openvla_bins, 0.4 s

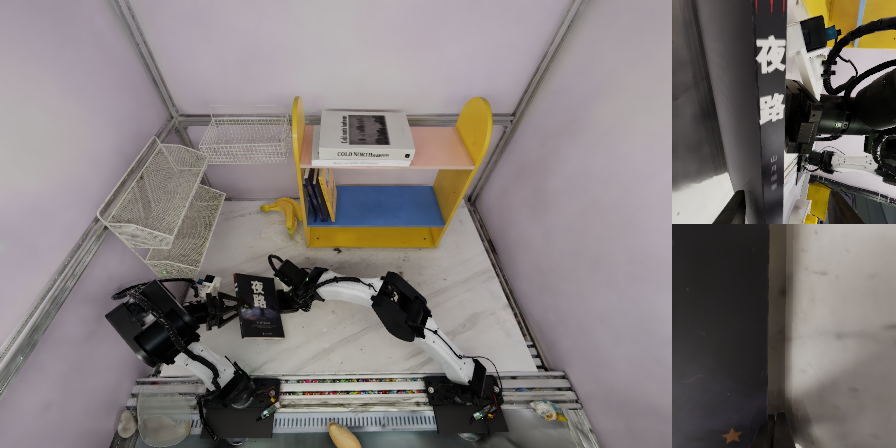R -181 279 905, -56 55 62, 78 9 62, 0. L -279 238 798, 85 -4 52, 35 -69 -63, 43. Camera 893, 0 -63 -78

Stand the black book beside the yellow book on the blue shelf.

128 128 128 128 128 128 0 131 123 135 120 89 154 114
